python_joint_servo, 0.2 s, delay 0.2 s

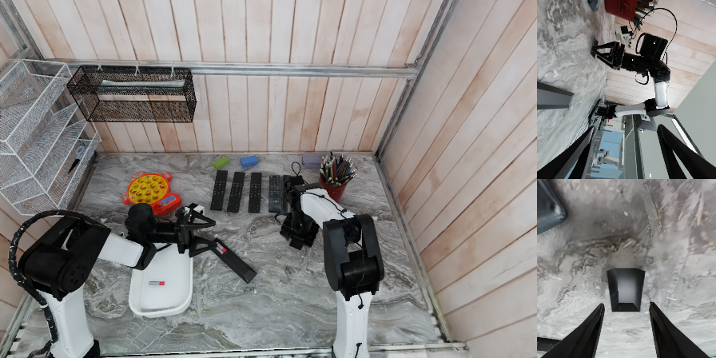R joints 15 119 86 -57 0 39, 373 -208 24, 0 0 -100, -41 -91 0, 59. L joints -16 115 42 72 74 -105, 320 43 143, -1 -100 0, 26 0 97, 81. Camera -86 -97 879, 64 -1 -77, 2 -100 3
right.servo_j([0.262, 2.080, 1.504, -0.998, 0.006, 0.688])
right.gripper.move(0.059)
left.servo_j([-0.280, 2.001, 0.736, 1.256, 1.298, -1.826])
left.gripper.move(0.081)

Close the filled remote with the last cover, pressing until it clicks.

right.servo_j([0.262, 2.085, 1.493, -0.982, 0.007, 0.687])
right.gripper.move(0.060)
left.gripper.move(0.082)
